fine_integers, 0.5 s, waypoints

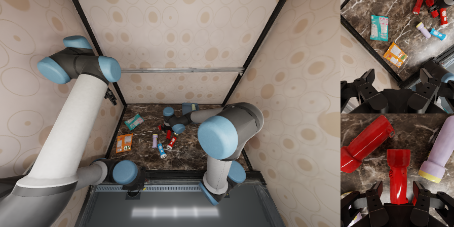R 349 63 52, 0 0 -100, -19 -98 0, 56. L 319 396 468, 0 0 -100, -65 -76 0, 85. Camera -127 56 884, 64 -1 -77, -1 -100 0
34918,6277,5155,31256,-2919,39,5622,31874,39586,46829,-29458,10824,68,8494

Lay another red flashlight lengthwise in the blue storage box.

34948,6190,2571,31223,-2979,-17,5230,31885,39586,46817,-29458,10825,67,8497
